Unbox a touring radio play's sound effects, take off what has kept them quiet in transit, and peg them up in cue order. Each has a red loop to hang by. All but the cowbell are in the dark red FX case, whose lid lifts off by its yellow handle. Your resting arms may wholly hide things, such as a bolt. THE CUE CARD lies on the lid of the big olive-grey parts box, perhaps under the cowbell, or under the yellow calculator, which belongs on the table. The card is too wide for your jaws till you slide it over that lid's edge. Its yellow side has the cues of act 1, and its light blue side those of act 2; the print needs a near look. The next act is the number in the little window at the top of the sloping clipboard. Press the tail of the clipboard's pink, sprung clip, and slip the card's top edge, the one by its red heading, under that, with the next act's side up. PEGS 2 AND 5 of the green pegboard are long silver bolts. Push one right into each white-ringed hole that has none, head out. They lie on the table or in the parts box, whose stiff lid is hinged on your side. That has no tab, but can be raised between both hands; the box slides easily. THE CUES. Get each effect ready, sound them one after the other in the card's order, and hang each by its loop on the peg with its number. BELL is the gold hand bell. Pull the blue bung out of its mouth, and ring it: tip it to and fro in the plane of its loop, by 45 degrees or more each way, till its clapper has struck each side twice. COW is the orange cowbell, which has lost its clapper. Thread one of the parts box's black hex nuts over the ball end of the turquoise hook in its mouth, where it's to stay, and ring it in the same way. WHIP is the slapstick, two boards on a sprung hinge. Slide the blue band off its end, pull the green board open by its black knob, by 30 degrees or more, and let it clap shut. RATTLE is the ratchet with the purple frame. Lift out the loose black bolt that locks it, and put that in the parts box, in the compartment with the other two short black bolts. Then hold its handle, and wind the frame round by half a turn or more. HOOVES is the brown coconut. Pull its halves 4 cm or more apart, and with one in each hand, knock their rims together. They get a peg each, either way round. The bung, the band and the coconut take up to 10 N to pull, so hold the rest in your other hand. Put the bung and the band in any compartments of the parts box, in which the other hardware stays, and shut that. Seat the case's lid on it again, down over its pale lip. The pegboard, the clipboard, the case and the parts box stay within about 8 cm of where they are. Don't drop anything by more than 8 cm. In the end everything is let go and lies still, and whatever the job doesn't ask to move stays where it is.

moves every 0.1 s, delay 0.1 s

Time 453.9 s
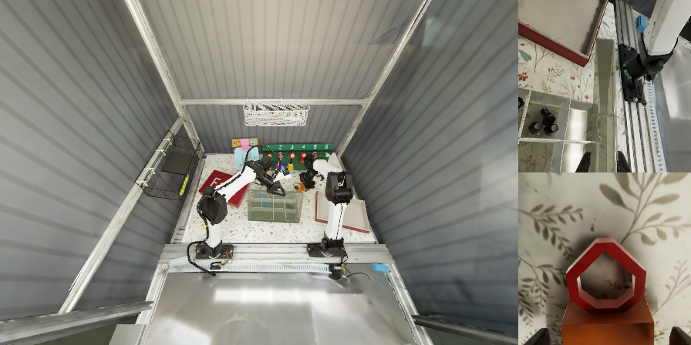C551 R571721392498600498522498402078 L530669348576554463494449414016

L502493503502500497490
L502493502502500497490
L502493502502500497490
L502494501
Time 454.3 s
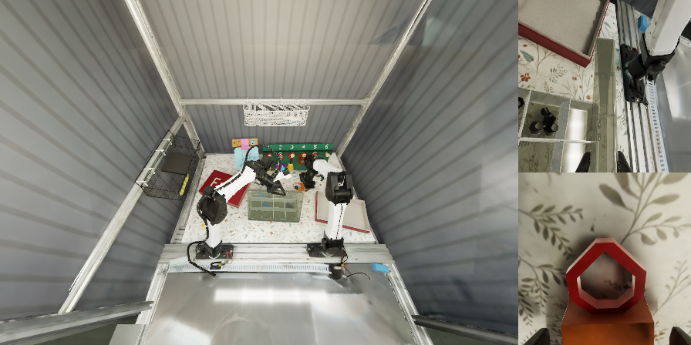C551 R571721392498600498522498402078 L530669349576554464494451413016

L501495500
L501495499
L501496499
L501495498
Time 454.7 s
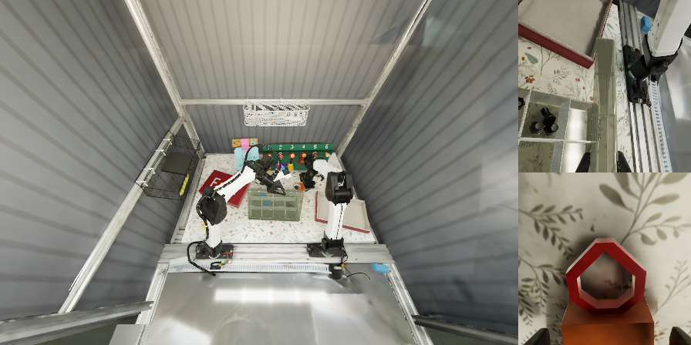C551 R571721392498600498522498402078 L530669349576555465494452412016

L501496498
L501496498
L501496498
L500496498
L500497498
L500497497
L500497497
L500497497
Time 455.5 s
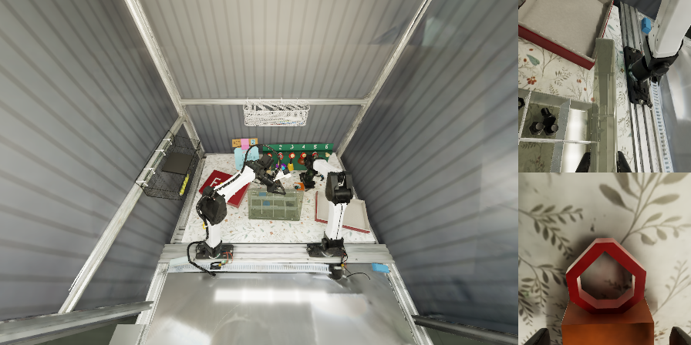C551 R571721392498600498522498402078 L530668349577554466494453412016

L500498497
L500499498
L500501499499500501490
L499503500
